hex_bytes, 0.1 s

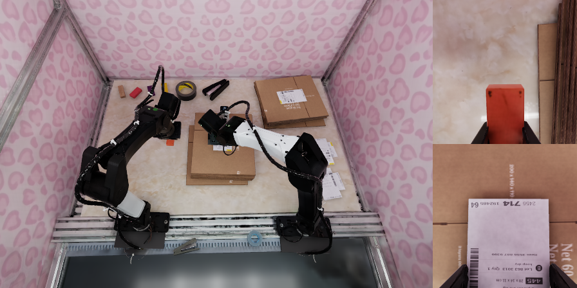R 39 840 487, 2 87 50, 100 0 -3, 74. L -172 825 489, 0 95 32, 100 1 -4, 29. Camera 941, 1 88 48, 100 -1 0

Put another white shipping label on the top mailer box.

7C980F81F7FD7FB7F1572800800800800800800DE7
